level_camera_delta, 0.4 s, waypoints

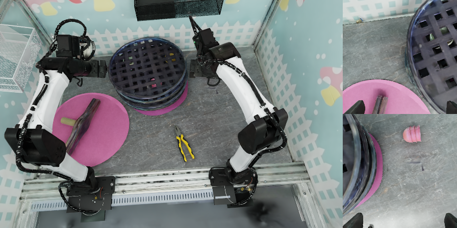R 129 647 523, 6 88 48, 99 -1 -11, 91. L -335 648 554, 6 78 63, 99 1 -10, 91. Camera 899, -2 89 46, 100 2 0

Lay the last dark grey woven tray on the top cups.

done
